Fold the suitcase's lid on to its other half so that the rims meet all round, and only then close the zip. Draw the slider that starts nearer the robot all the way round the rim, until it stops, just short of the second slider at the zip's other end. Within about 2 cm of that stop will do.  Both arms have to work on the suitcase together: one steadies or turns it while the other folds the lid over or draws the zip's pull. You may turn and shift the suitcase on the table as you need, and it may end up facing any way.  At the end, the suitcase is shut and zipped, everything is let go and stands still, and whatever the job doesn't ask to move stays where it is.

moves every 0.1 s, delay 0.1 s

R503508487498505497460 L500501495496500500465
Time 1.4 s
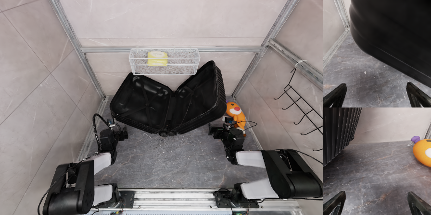C551 R586672356492531595599510505095 L427674350489543590599498513095

R506515474496511494460 L501503490492501500465
R506514474497511494460 L501501490492501500481
R504510474498510494464 L501491492495501501500
R504508475498510494473 L500483495496501501500
R500510469498510494490 L499476497497501502500
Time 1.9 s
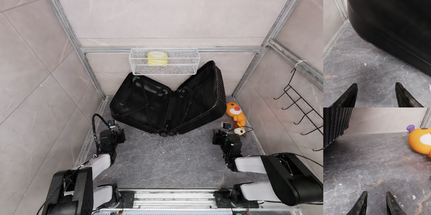C551 R585679346501537593600503497021 L428676345490552585599499513061

R499512466497510494500 L499471498
R493510466497510496500 L499465497499501503500
R488507468497509498500 L499459495498501503500
R489504474498509499500 L498459497499502503500
R486504479497508499500 L498462499499502504500
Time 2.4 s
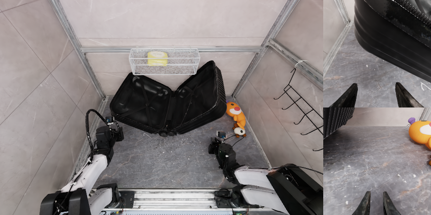C551 R576681334504539592600498496020 L428663344490551585599501511061

R481506482496506498500 L498470498497502504500
R473504484497503498500 L498472498497502504500
R482498493500505499500 L498474499499501504500
R483497497498502500510 L498473500499502504500
R482498497496498499510 L497473500498502505500
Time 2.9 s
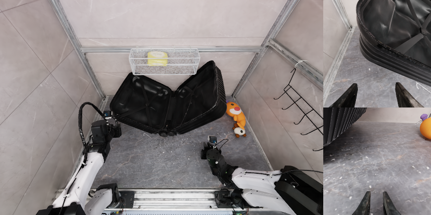C551 R565683328502543590600496499024 L428656344490554583600505509061

R473498497495493499506 L497469501498503505500
R466497496494489499500 L496468502498503506500
R466496496493487499500 L495471502497503506500
R466496495492485499500 L495473503496503507500
R466496495491484499500 L495475503496503507500
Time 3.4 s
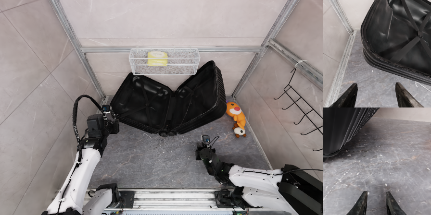C551 R554682327491549587599496512029 L427646345490557582599511505061

R465494494491482499500 L495474503496503507500
R464492495491483498530 L494475504497503507500
R465491495492484497530 L494476505497503507500
R466491495492485497517 L493478506497503507500
R467493495491485496500 L493478506497502507500
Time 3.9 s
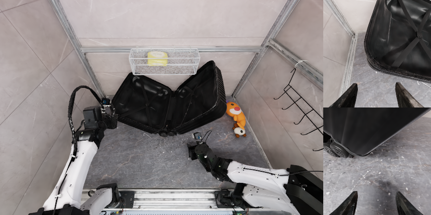C551 R542678326477556580596498529059 L427639348490560580599517500061

R468494496490485495500 L493481507498502507500
R467493497489485494500 L493484507499502506500
R466491498489485495500 L494487508499502506500
R466491497489485495500 L493487509499502506500
R468492498490485494500 L493487514499502507500
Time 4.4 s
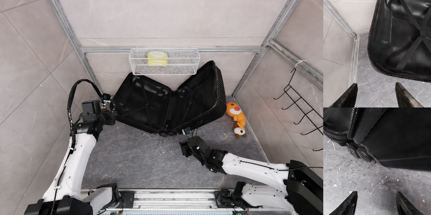C551 R528673327465565568589500546059 L425636351488563577597524495061

R469492498490484493500 L494488517498502507500
R469492500491484493500 L494490519498502507500
R469491500492484493500 L495491519498503507500
R472494501493484492500 L495492521498503507500
R474497502494483491500 L496492523498503507500
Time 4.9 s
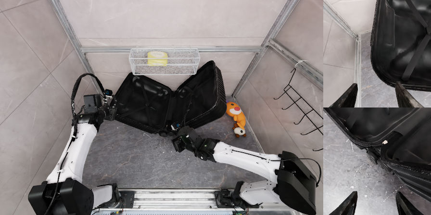C551 R515668329458572555580500560059 L422636358486566574595530491061

R475499503495482490500 L496492525497503507500
R475500503495482489500 L498493524497503506500
R475500505496479488500 L499493523498503506500
R475501507497477487500 L500494522498503505500
R476502508498476487500 L500494522498503505500
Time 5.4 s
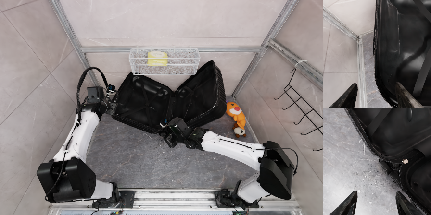C551 R504666333456579543564495576059 L421638367483569570593536487061

R478504509498476486500 L500493522498503504500
R480504511498477487500 L501493518499503503500
R480503512499478488500 L502492514500502503500
R482502513499479489500 L503493512
R483502511499480489500 L503492512
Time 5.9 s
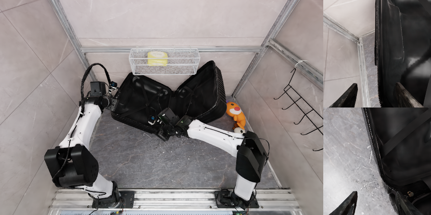C551 R493666339457584533542487590059 L420638374483571568591538484061

R490503506498485491500 L502491510
R494504504498490494500 L502491507
R497504503498493496500 L502490504
R495502506499495498500 L502490504
R493501508499497499500 L502491504
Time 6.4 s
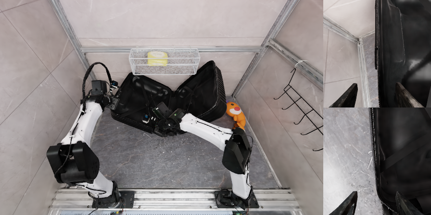C551 R488665343457586529530484594059 L420639375482571568591538483061

R494501507 L503491504
R495501506499498499500 L502492503
R496501505 L502496502
R496502505499498499500
R496502505
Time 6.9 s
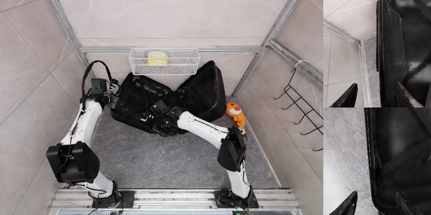C551 R485664346457585529529482594059 L421636376482570570590539483061

R498503503
R500504501
R501504500
R501504500
R501504501
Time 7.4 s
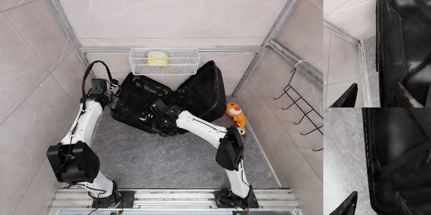C551 R484663346456585529528482594059 L421636376482570569590539483061

R501504501
R501503501
R501503500
R500501499
hold
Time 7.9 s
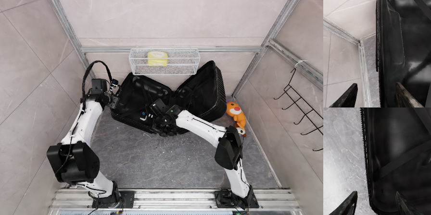C551 R485664347457586527527483595059 L421636376482570569590539483061

hold
hold
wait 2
R496505502501500501485 L499503507502501500485
R492509504502500502485 L499507513503501500485
R487520504502501501492 L497517522503501499491
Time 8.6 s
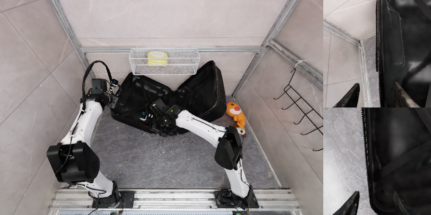C551 R484665347457586528527483595045 L421637377482570570590540483046

R484530504 L496527528
R487534502 L496531525
R490533499500501498500 L497528519500501499500
R494521496500501499469 L498517510500500499460
R496510497500501499469 L498510504500501499460
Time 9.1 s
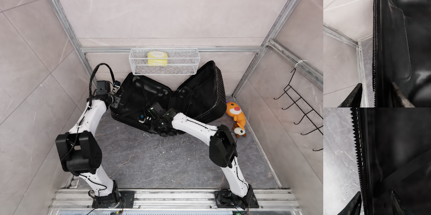C551 R481675349457586527526483595032 L421646385484570569591538482025

R498504498501502500482 L497507501500500499475
R500503500 L501507496498504499484
R500503500 L501507496498504499484
R500503501 L501507496498504499484
R500505491498500499500 L511509496498507497490
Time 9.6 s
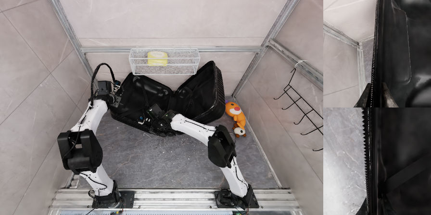C551 R480676348457586527527484595014 L420646386481569570591540486017

R499507482495498499500 L521510497497510496490
R501506479495498499500 L523509494497510496490
R503503477495499500500 L523508492497509497490
R507503469494499499500 L524508487497509497490
R509503462493498498500 L525507482497509498490
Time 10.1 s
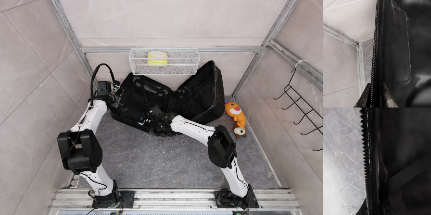C551 R480677347456585529528483594014 L419647386481569570591539487017

R511504454492498497500 L524507476497508499490
R512504449491499496500 L523506472497508499490
R511505445490499496500 L520505468497507499490
R510505443490499495500 L516505466497506500490
R508506442490498495500 L515505464496506499490
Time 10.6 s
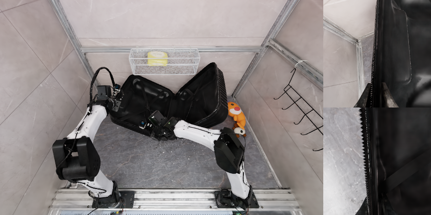C551 R482677339455584530529482594014 L421647377481568570591540486017

R507505441490498495500 L513505463496506499490
R507505442491497496500 L510505462496505500490
R507505442491497496500 L506506461496504500490
R504505445492496496500 L497505459496501501490
R502504448492496496500 L489505458496498502490
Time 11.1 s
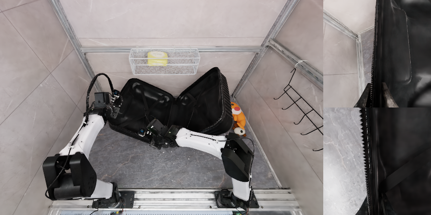C551 R483676326456585530530482594014 L422646365480568570590541486017

R497503453494495497500 L482504457497496502490
R494502458495494497500 L474503456497494503490
R497502465495495497500 L478502467497495503490
R493501468495493497500 L468501469497492507494
R488501468495492498500 L459502468497490509494
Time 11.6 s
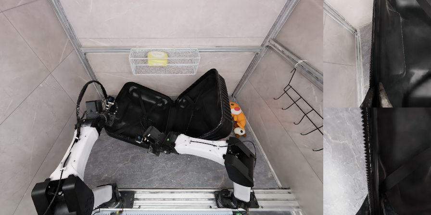C551 R481676320457585532528479594014 L420645353484569571592536486007

R481500468495489498500 L449502463497487510494
R475501468495487498500 L442501461497485511494
R472503468494486497500 L439497465499483511494
R471503471494485498500 L438493465499482513494
R473503474495486498500 L438492465499481513494
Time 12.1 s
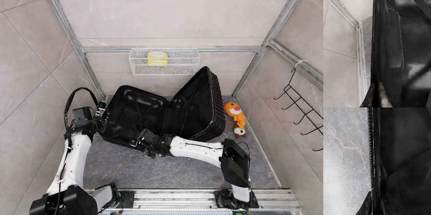C551 R473676315456585529521479595014 L411647343483570569594533489007

R475503477496486498500 L439491465500480513494
R483502481496489498500 L448491473500482513494
R485502483497489498500 L450489475500482513494
R486501485497490498500 L451487477500482513494
R487501486497491498500 L453486479501483514494
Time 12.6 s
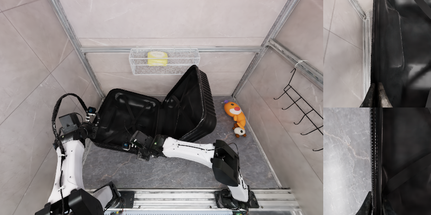C551 R465676311453586522511481597014 L401649335479571567595532496007

R487501486497491499500 L454485479501483514494
R489501487498492499500 L455484480501483514494
R490500489498492499500 L457484481501484514494
R492500490498493499500 L462486483501485513494
R494499491498494499500 L468487486501487511494
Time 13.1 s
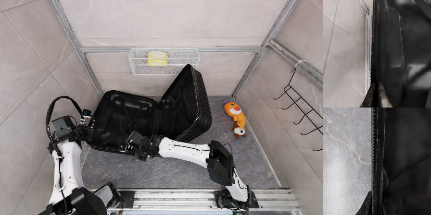C551 R461677310452586519507482598014 L397649331478572566595531498007

R496499492499495499500 L473489488501488510494
R495498493499496499500 L476490488501489509494
R495498493499496500500 L479491488500490508494
R495498493499496500500 L479491489500490508494
R497498493499496500500 L479491489500490508494
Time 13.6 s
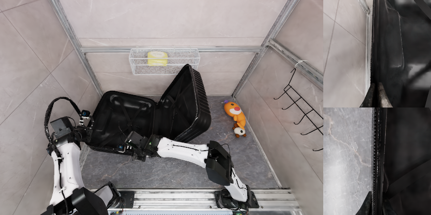C551 R460677309452586519505482598014 L397649331477572566595531499007

R497498493499496500500 L479491490500490508494
R497498493499496500500 L479491490500490508494
R497498493499496500500 L479491490500490508494
R497498493499497500500 L479491490500490508494
R497498494499497500500 L480491490500491508494
R497499495 L480492492500491508494
R498499496 L481492493500491508494
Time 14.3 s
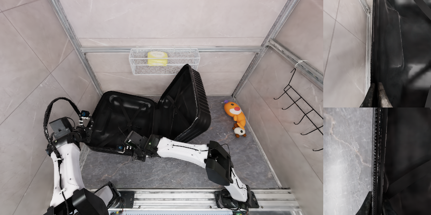C551 R460676309452586518503482598014 L396649329477572565595531500007

R499499497 L481493495500492508494
R499500497 L482493495500492507494
R499500497 L482494496500492507494
R499500498 L482494496500492507494
L482494497500492507494
L482494497500492507494
L482494497500492507494
L482494497500492507494
L482494497500493507494
L489497499501496504494
L495500502501500501494
L495500502
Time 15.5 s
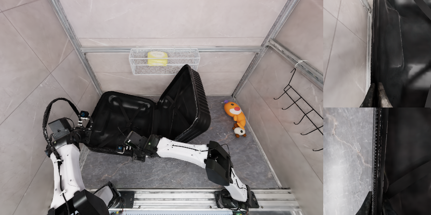C551 R459676308452586517503482598014 L396649329476572565595531500007

L495501507501500502516
L496503512502501502516
L496503512502501502514
L503507515501503499500
R502500500 L504507516501503499500
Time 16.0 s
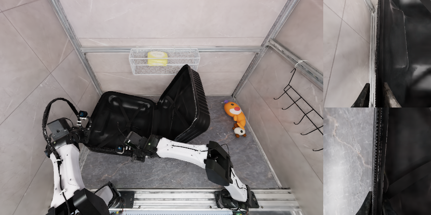C551 R459676308451586517502482598014 L393648329473571565594534502023

R503500500 L505508518501503498500
R504500499 L506507519501504498500
R504500499 L508506519501504498500
R504501499 L510506520502505497500
R504500500 L511504517502505497478
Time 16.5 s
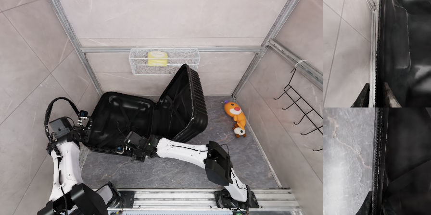C551 R458676308451585517502482598014 L392650331471572563593536502023

R504500500 L512504515502505496478
R504501500 L508501513503503497491
R504500500 L508501512503503497494
R503500500 L508501512503503497493
R503500500 L508501512502503497493
R503500500 L508501512502503497493
R502500500 L506501511502502497493
R502500500 L506501510502502497493
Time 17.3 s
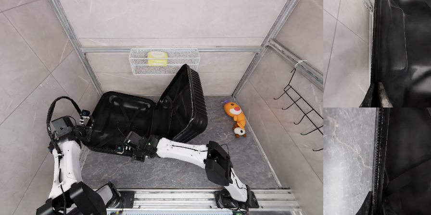C551 R458676308451586517502482598014 L393651332473572564594535500008

L506500509502502497493
L506500509502502497493
L507501509502502497493
R508496500500504497516 L507502508502504495493
R514494500500507494516 L508503507502506492493
R518481502503511493509 L506504505502506490493
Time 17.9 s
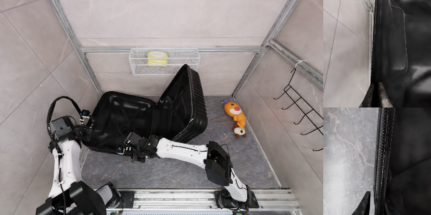C551 R460677306455588515501484599029 L393651333474572564594535499008

R519467508506515495500 L505504503501507488493
R519456512510517498530 L505502500500505490493
R517446516513518503530 L505498498500503494494
R511449519514516506517 L506495498500502496494
R509446526518517511500 L509491497500502499494
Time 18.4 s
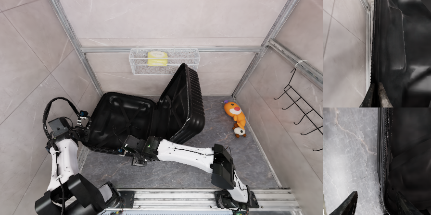C551 R466668303463590523510479597059 L391654333479573565596529498007

R511446530520517514500 L511487496499501500494
R513446529522518516500 L513483495499500502494
R513444529524518518500 L514480494499499504494
R515442528525519520500 L515477493499499506494
R519443526525520520500 L516475493498498506494
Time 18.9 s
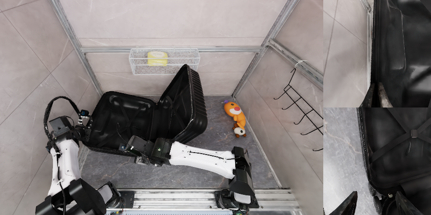C551 R473654305459580543524464590059 L394650332476572565594533498007

R524443525525521520500 L516475493498498507494
R525440525525521521500 L515475492498497507494
R529445523524521519500 L515476491498496508494
R532450521522520517500 L516475491498496508494
R535455519520520516500 L516475490498495508494
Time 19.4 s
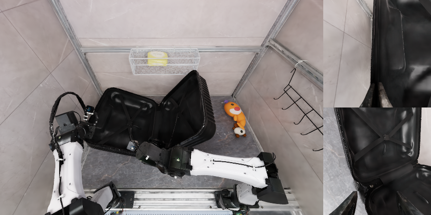C551 R482642306457565563539450578059 L400641333469569566590543497007

R537457518518520515500 L516474490498495508494
R541462517515519513500 L516472489498494509494
R545466516513519510500 L517471489499494510494
R549471516511519508500 L517470489499494511494
R538477515509516507500 L510478489499494508494
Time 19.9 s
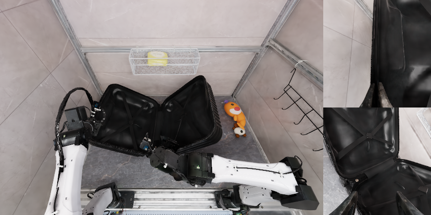C551 R497632307462552577552443564059 L409630332460564566583555497007

R539481517508515505500 L508480489499494508494
R542484520507515504500 L509481489499494508494
R549484522506516503500 L511477488499493509494
R553481524506516503500 L511476487499493510494
R555481527506517504500 L512476487499493510494
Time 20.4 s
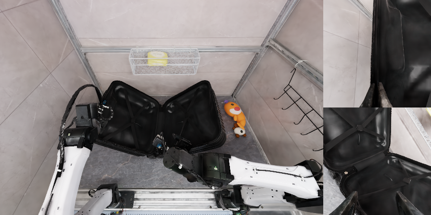C551 R511629309469551580556442559059 L417623332454559566578563497007

R555483528506516503500 L513476488500493511494
R542487524506514503500 L507481488500493509494
R540488523506513502500 L506481488500493509494
R541488523505512502500 L509480489500494509494
R536490521505511502500 L505482489500493509494
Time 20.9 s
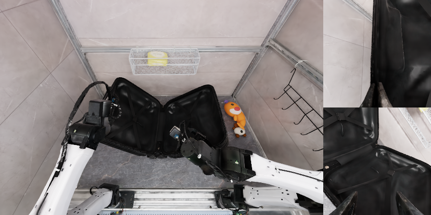C551 R527626315478551583562441552059 L425617331449554566571570498007

R538488521505512503500 L508480490500494509494
R539489521505512503500 L511479492500496510494
R545491525504514503500 L516475493500497511494
R549490526504515503500 L518474495501498512494
R548491523504517505500 L521476496501499511495
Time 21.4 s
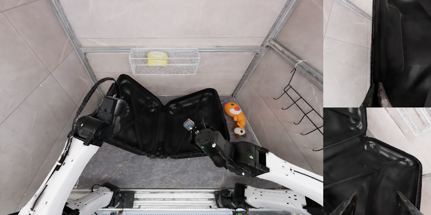C551 R542624321487551585568442545059 L433610331444550566565576498007

R548494521503519506500 L522477498501500510495
R546497519502520506500 L523479499501501508495
R542500517501521507500 L518485500501502506495
R538502515500521507500 L514490499501502503495
R536504514499522508500 L511494500501502502495
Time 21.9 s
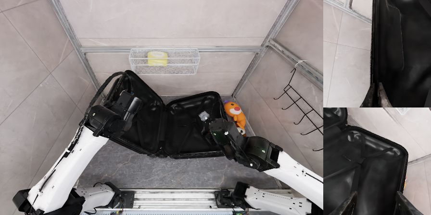C551 R556625326501554584576445534059 L440604332441545567559581497007

R536503514499522508500 L512494501501503501495
R533502514499523508500 L512494501501503501495
R530500514500522508500 L511495501501503500495
R528498515501522507500 L510495501501503500495
R528499514501521507500 L510496501501503500495
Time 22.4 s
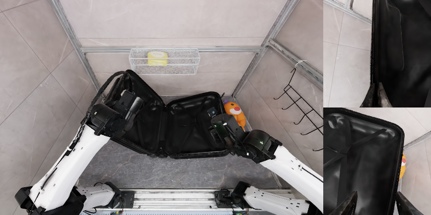C551 R569631329518563576585452521059 L440604332441545567559581497007

R522496513503518506500 L510496501501503500495
R519495513504516505500 L510496501501503500495
R517493513505514504500 L509497501501503500495
R517493514505514504500 L507499501
R516493514505513503500 L505500501
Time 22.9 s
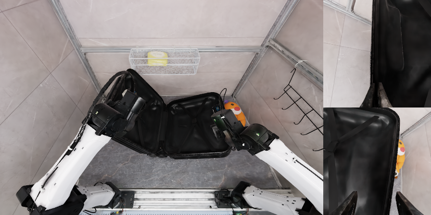C551 R574633330525568569588455512059 L442603332441543568557582497007

R515492514505513503500 L504501501
R515492514506512502500 L503501501
R514491514507511502500 L503501501
R513489515508509501500 L503501501
R510488514508508501500 L503502501
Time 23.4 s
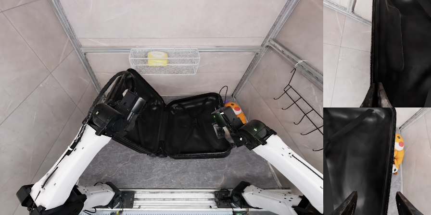C551 R576635331529570565590456507059 L442602332441543568557582497007

R509488514508507501500 L503502501
R508488513508507501500 L502502501
R508488512508507501500 L502502501
R508488512508507500500 L502502501
R508488512508507500500 L502502501
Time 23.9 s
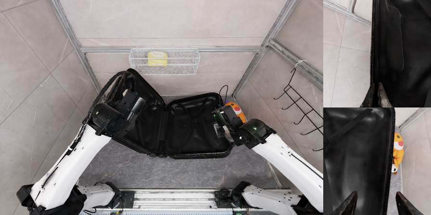C551 R577634332530570565590456506059 L442602332441543569557582497006

R508489511508506500500 L502502501
R506491509507505500500 L502502501
R504493506505503500500 L502502501
R502496503503501500500 L502502501
R501498501 L502502501
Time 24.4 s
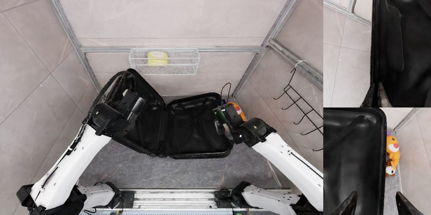C551 R579632335533566567590457498059 L442602332441543569557582497006

L502502501
L502502501
L502502501
R501505505501500500485 L502502501
R502509511502500501485 L502502501
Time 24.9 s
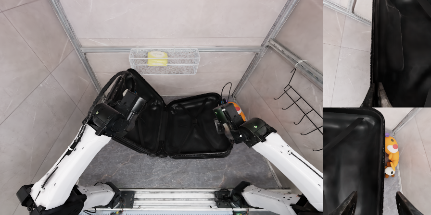C551 R579631335533565568590457497054 L442602332441543569557582497006

R508520516502502501491 L502502501
R511531519501502501500 L502502501
R511533515499502500500 L502502501
R507531512497501500500 L502502501
R501521507497499500460 L502502501
